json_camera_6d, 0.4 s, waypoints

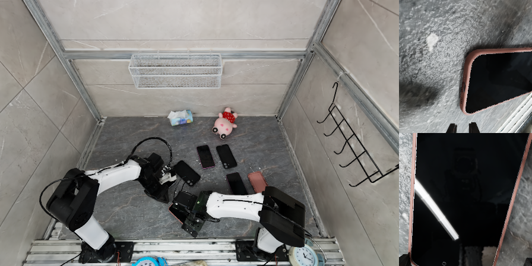R -13 369 808, -12 56 82, 53 -66 53, 88. L -152 301 845, 42 77 48, 72 3 -69, 12. Camera 888, 0 -64 -77
{"right": {"position": [-0.013, 0.369, 0.808], "rotation": [-0.839, -0.498, 0.218, 0.531, -0.665, 0.525], "gripper": 0.088}, "left": {"position": [-0.152, 0.301, 0.845], "rotation": [0.545, -0.637, 0.545, 0.724, 0.030, -0.689], "gripper": 0.012}}

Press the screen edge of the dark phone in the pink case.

{"right": {"position": [-0.036, 0.360, 0.806], "rotation": [-0.839, -0.440, 0.322, 0.544, -0.645, 0.537], "gripper": 0.089}, "left": {"position": [-0.153, 0.301, 0.845], "rotation": [0.539, -0.637, 0.551, 0.731, 0.029, -0.682], "gripper": 0.011}}
